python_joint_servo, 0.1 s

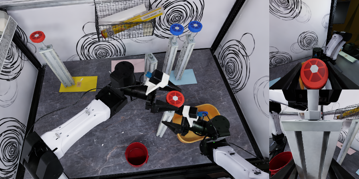R joints 8 70 17 59 -62 4, 258 -121 229, 35 94 3, 94 -35 0, 61. L joints -42 103 88 15 65 1, 256 -125 380, -29 -96 0, -96 29 -1, 67. Camera 15 4 865, 50 1 -87, -1 -100 -1
right.servo_j([0.135, 1.230, 0.290, 1.022, -1.084, 0.077])
right.gripper.move(0.061)
left.servo_j([-0.735, 1.796, 1.528, 0.256, 1.141, 0.021])
left.gripper.move(0.067)

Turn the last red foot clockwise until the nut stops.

right.servo_j([0.139, 1.228, 0.294, 1.062, -1.087, 0.101])
right.gripper.move(0.090)
left.servo_j([-0.712, 1.778, 1.516, 0.249, 1.165, 0.022])
left.gripper.move(0.093)
